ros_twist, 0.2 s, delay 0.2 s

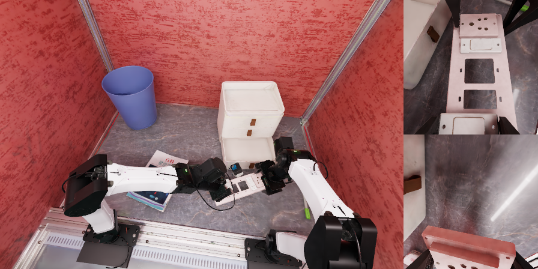R 230 -258 118, 13 21 -97, -90 -39 -21, 70. L 191 -122 137, 28 -65 -70, -91 -41 2, 56. Camera -114 -32 821, 62 4 -78, 10 -99 2

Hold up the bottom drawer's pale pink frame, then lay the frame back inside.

right_twist: {linear: {x: -0.004, y: 0.004, z: -0.002}, angular: {x: 0.00, y: 0.02, z: 0.02}}
right_gripper: {position: 0.054}
left_twist: {linear: {x: 0.002, y: 0.003, z: -0.002}, angular: {x: 0.00, y: 0.00, z: 0.00}}
left_gripper: {position: 0.015}
